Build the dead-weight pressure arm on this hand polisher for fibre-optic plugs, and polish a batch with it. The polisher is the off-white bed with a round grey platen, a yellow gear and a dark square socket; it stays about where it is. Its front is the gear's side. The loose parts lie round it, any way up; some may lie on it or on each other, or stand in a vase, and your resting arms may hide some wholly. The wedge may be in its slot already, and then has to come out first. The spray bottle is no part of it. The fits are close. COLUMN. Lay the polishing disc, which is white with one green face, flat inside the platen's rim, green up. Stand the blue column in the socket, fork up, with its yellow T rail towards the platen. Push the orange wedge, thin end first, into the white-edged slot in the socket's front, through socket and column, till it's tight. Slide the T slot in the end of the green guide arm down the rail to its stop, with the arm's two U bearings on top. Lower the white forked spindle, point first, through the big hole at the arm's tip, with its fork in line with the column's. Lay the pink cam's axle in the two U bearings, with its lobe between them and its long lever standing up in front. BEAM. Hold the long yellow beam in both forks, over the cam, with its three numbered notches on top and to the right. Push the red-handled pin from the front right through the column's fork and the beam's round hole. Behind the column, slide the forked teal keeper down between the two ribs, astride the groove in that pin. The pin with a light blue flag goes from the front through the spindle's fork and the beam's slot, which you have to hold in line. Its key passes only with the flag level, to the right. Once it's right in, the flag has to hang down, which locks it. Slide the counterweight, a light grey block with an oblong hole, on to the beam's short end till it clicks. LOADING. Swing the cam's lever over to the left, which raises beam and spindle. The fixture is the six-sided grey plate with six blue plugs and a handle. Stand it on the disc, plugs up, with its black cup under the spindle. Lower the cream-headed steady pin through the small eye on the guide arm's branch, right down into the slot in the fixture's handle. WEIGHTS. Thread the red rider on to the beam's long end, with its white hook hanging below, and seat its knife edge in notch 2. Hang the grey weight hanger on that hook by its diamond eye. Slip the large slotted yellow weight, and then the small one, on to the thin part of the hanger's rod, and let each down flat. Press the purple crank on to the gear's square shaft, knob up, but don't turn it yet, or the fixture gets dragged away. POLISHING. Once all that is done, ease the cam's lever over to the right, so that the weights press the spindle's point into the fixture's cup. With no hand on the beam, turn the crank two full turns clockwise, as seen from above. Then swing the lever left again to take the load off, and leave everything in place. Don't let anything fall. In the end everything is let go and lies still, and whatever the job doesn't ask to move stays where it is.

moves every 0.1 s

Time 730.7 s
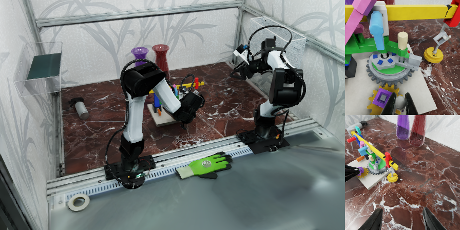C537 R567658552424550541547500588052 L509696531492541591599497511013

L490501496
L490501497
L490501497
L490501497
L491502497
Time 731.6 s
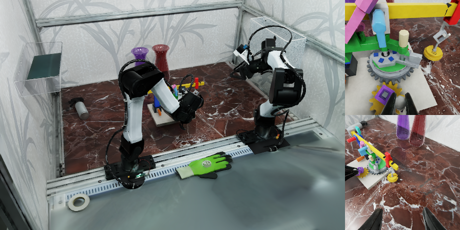C537 R567658552424550541547500588052 L508696530493542590600496509013

L493501501500498503500
L493501501500498503500
L493501501500498503500
L494501501500498503500
L494501501501498502500
L494501501501498502500
L494501501501498502500
L494501501500498503500
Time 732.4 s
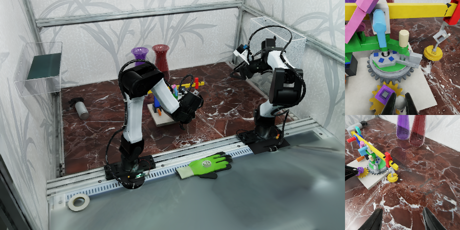C537 R567658552424550541547500588052 L508696530494542590600496509013

L494501501500498503500
L494501501500498503500
L494500501500498502500
L494500502500498502500
L494501501500498502500
L493501500500498502500
L491501498500498502500
L487501497500498502500
L483501497501497502500
L481501499501497502500
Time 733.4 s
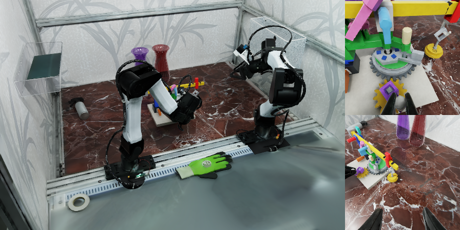C537 R567658552424550541547500588052 L507696528495543590600496508013

L480501501501496503500
L483501504500496503500
L485500507501496502500
L488499510501496500500
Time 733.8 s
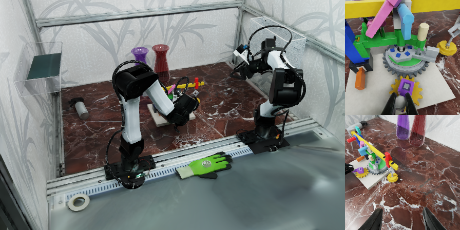C537 R567658552424550541547500588052 L499696528488542590599502513013

L496498511501499497500
L506499506501504496500
L506500504501505497500
L505500504500505497500
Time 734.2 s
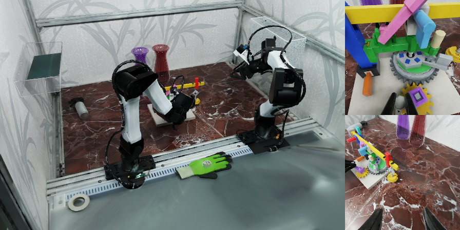C537 R567658552424550541547500588052 L497696530486541590599501515013

L506499503500504497500
L507500502500504498500
L508499501500504498500
L508499501500503498500
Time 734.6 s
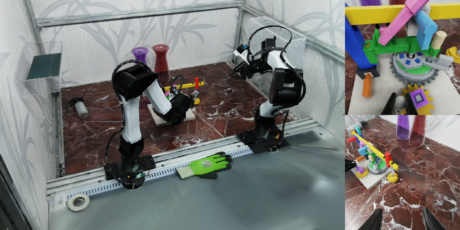C537 R567658552424550541547500588052 L497696530487541590599501514013

L508500501500503498500
L508500501500503498500
L508499501500503498500
L507500501500503498500
L507500501500503497500
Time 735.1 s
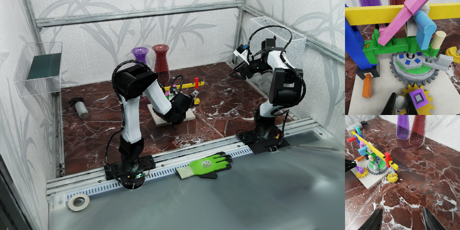C537 R567658552424550541547500588052 L497696530487541590599501514013

L507500501500503497500
L507500501500503497500
L507500501500502497500
L507500500500502497500
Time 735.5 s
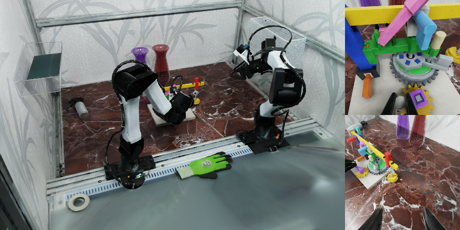C537 R567658552424550541547500588052 L497696530487541590599501514013

L507500500500502498500
L507499500500502498500
L506500500500502498500
L506500501500502498500
L506499501500502498500
L505499501
L505499501
L505499501
L504499501
L504499501
L504499501
L504498501
L503498501
L503498501
L503498501
L503498501
L503498501
L503498501
L503498501
L503498501
L498499501500499499500
L494499502500498500500
L494499501500498500517
L495499500501498500517
L494499499501497501511
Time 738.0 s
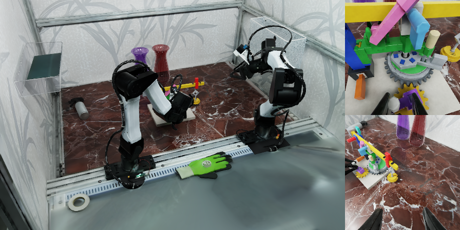C537 R567658552424550541547500588052 L499697531492543590599498510029

L489499499501495503500
L488499499501494504500
L488499499501494504500
L490498496501495504500
L491496494501496504500
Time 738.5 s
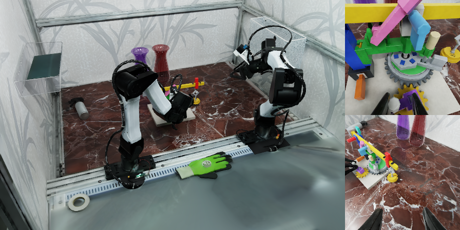C537 R567658552424550541547500588052 L498696531491542590599497511029

L491495492501496504500
L491493490501496504500
L491491488501496504500
L491490485500496504500
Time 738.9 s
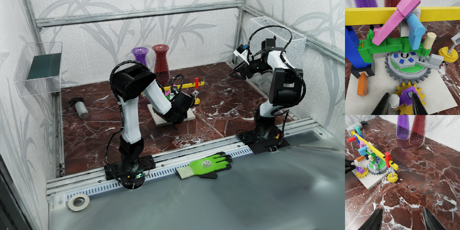C537 R567658552424550541547500588052 L499695529491542590599497511029

L490490484500496504500
L490490484500496504500
L491485483499494509500
L492480482499493513500
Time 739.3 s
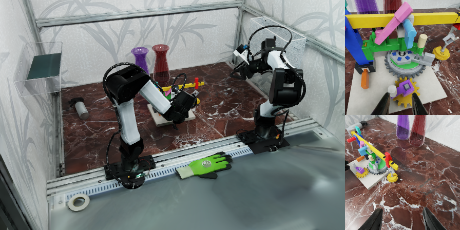C537 R567658552424550541547500588052 L501690524492542590599497510029

L493476490499491520500
L488478498498490527500
L485483505497489533500
L485488507496490537500
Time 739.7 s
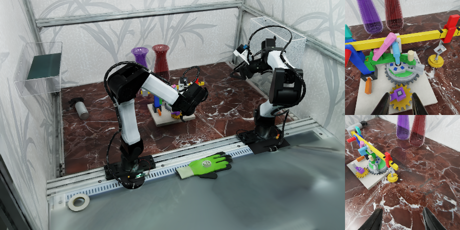C537 R567658552424550541547500588052 L506681526482540590598510515029

L485490507496491539500
L485487507496492539500
L486483508497492539500
L487481509497493539500
